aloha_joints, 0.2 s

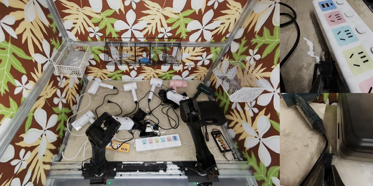R joints 19 148 117 -73 58 106, 464 -289 13, 14 -84 -52, -98 -18 3, 13. L joints -42 107 50 -5 41 50, 209 -27 14, -19 -72 -67, -97 23 2, 24. Camera -108 68 887, 62 -1 -78, -1 -100 0
[-0.731, 1.876, 0.879, -0.088, 0.714, 0.876, 0.26, 0.333, 2.583, 2.034, -1.267, 1.009, 1.846, 0.14]

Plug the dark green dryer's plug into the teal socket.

[-0.735, 1.879, 0.883, -0.068, 0.716, 0.869, 0.21, 0.333, 2.583, 2.034, -1.268, 1.009, 1.846, 0.00]
